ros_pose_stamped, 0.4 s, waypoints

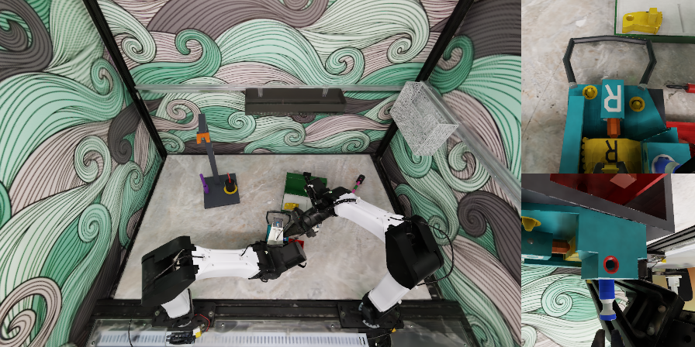R 224 -33 136, -27 77 -58, -94 -34 0, 5. L 220 1 90, 74 -11 -66, -15 -99 -1, 10. Camera -123 49 879, 64 1 -77, 0 -100 0
right_pose: {position: {x: 0.2244, y: -0.0334, z: 0.1355}, orientation: {x: -0.727, y: 0.511, z: 0.374, w: 0.264}}
right_gripper: {position: 0.0050}
left_pose: {position: {x: 0.2200, y: 0.0008, z: 0.0896}, orientation: {x: 0.909, y: -0.072, z: 0.409, w: 0.028}}
left_gripper: {position: 0.0098}

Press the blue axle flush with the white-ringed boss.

right_pose: {position: {x: 0.2255, y: -0.0331, z: 0.1321}, orientation: {x: -0.727, y: 0.512, z: 0.375, w: 0.262}}
left_pose: {position: {x: 0.2178, y: -0.0078, z: 0.0903}, orientation: {x: 0.910, y: -0.081, z: 0.405, w: 0.038}}
left_gripper: {position: 0.0000}
